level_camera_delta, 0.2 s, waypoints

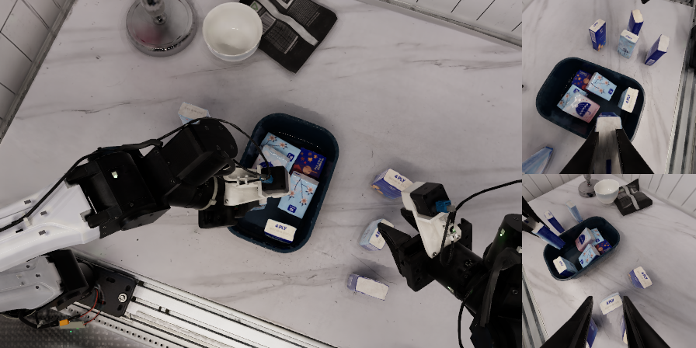R 203 585 55, -42 69 59, 86 8 51, 38. L -12 608 98, 62 78 2, 4 -1 -100, 18. Camera 751, 0 98 22, 100 0 0

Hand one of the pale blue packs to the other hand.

R495498508524490485501 L506479505484494495496
